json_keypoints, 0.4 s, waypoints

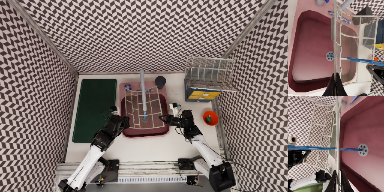R 291 -82 186, 34 87 -35, 12 -41 -90, 5. L 279 128 235, 58 -40 -71, 15 -80 58, 1. Camera 89 27 1150, 35 0 -94, -1 -100 0
{"right": {"points": [250.9, -186.5, 228.2, 289.9, -76.8, 196.8, 293.0, -87.0, 174.6]}, "left": {"points": [209.4, 176.7, 320.3, 280.6, 120.1, 241.4, 277.5, 136.6, 229.4]}}

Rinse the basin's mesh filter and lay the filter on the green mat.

{"right": {"points": [191.5, -191.8, 225.7, 228.9, -82.9, 190.5, 231.1, -91.3, 172.5]}, "left": {"points": [148.5, 172.7, 318.2, 219.3, 116.5, 238.8, 216.0, 132.4, 227.1]}}
